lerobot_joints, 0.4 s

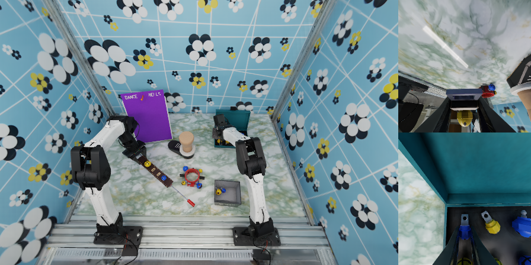R joints 16 134 101 -22 12 15, 565 -182 27, 58 -5 -81, -6 -100 2, 20. L joints -2 113 96 -85 17 -52, 322 247 115, -23 -28 -93, 79 -62 -1, 40. Camera -110 -53 880, 63 1 -78, 1 -100 0
{"right_j1.pos": 15.8, "right_j2.pos": 134.2, "right_j3.pos": 101.3, "right_j4.pos": -22.4, "right_j5.pos": 11.7, "right_j6.pos": 14.8, "right_grip.pos": 21, "left_j1.pos": -1.6, "left_j2.pos": 113.1, "left_j3.pos": 95.6, "left_j4.pos": -84.8, "left_j5.pos": 16.7, "left_j6.pos": -52.1, "left_grip.pos": 43}

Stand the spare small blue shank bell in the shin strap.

{"right_j1.pos": 15.8, "right_j2.pos": 131.7, "right_j3.pos": 102.5, "right_j4.pos": -23.4, "right_j5.pos": 11.5, "right_j6.pos": 14.4, "right_grip.pos": 0, "left_j1.pos": -1.6, "left_j2.pos": 113.1, "left_j3.pos": 95.6, "left_j4.pos": -84.8, "left_j5.pos": 16.7, "left_j6.pos": -52.1, "left_grip.pos": 0}
